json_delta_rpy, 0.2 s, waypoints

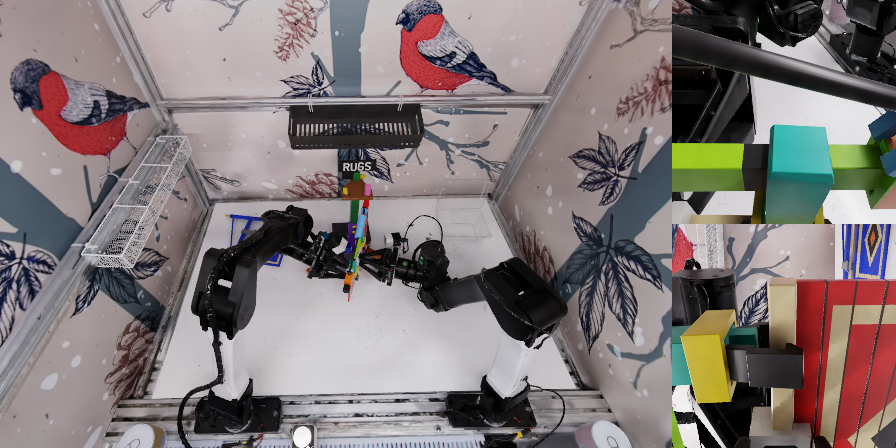R 341 -13 169, 30 95 -3, -3 -3 -100, 25. L 298 36 183, -30 -89 -34, -95 31 4, 25. Camera -126 65 876, 65 -1 -76, -2 -100 -1

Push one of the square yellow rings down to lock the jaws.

{"right": {"position": {"x": 0.0, "y": 0.0, "z": 4.0}, "rotation": {"roll": 0.6, "pitch": -0.4, "yaw": 0.7}, "grip": 0.00}, "left": {"position": {"x": 0.0, "y": 0.0, "z": -10.0}, "rotation": {"roll": 1.4, "pitch": -0.2, "yaw": 0.2}, "grip": 0.00}}
